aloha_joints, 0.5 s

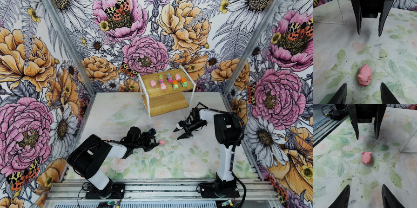R joints 10 122 77 -59 -60 -106, 306 -103 70, -27 83 -49, 95 31 0, 52. L joints -32 94 26 35 32 17, 265 35 69, 33 -82 -47, -92 -39 2, 48. Camera -126 42 893, 64 -1 -77, -1 -100 1
[-0.555, 1.636, 0.450, 0.612, 0.551, 0.298, 0.53, 0.174, 2.122, 1.341, -1.032, -1.053, -1.845, 0.58]

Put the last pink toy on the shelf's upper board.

[-0.544, 1.726, 0.450, 0.732, 0.634, 0.343, 0.54, 0.174, 2.122, 1.341, -1.032, -1.053, -1.845, 0.58]
